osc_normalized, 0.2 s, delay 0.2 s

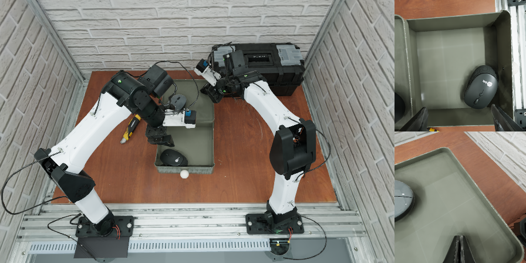R 449 -62 222, 40 65 -65, 85 -52 1, 0. L 232 47 271, 0 -37 -93, -100 9 -4, 73. Camera -141 -39 908, 51 1 -86, -1 -100 -2

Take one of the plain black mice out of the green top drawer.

[0.004, 0.000, 0.000, 0.000, 0.000, 0.000, 1.00, 0.000, -0.004, -0.005, -0.004, -0.005, -0.024, -0.62]
